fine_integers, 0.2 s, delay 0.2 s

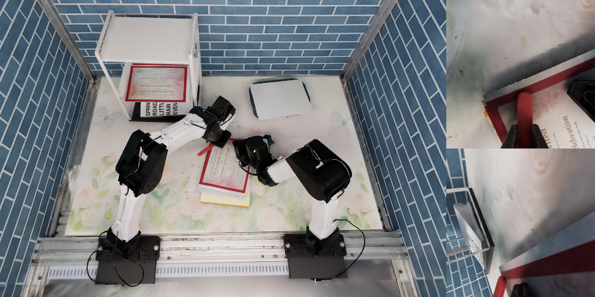R 382 -59 34, 74 44 -51, -44 -25 -86, 0. L 387 5 58, 26 -19 -95, -59 -81 1, 12. Camera -123 17 963, 46 -3 -89, -2 -100 2
38186,-5918,3386,-18721,10837,-6052,0,38723,511,5824,28535,-9202,4694,1190

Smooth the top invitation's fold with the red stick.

37608,-6317,2053,-19126,11020,-5910,0,35940,1628,4930,28600,-9367,4348,0
